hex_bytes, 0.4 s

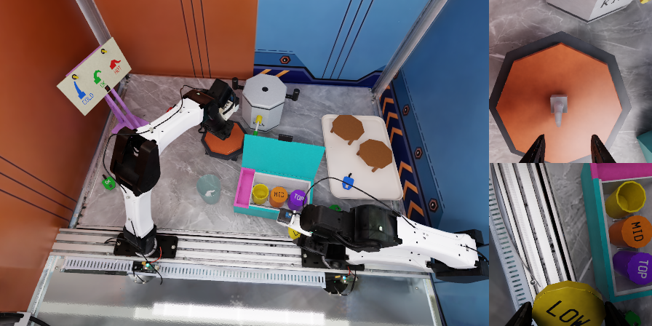R 168 735 173, -37 90 21, 32 -9 94, 59. L -63 796 542, 20 95 26, 82 -2 -57, 41. Camera 913, 2 89 46, 100 -2 0

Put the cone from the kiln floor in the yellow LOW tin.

8008008008008008006788117ED84F8277E27C2916
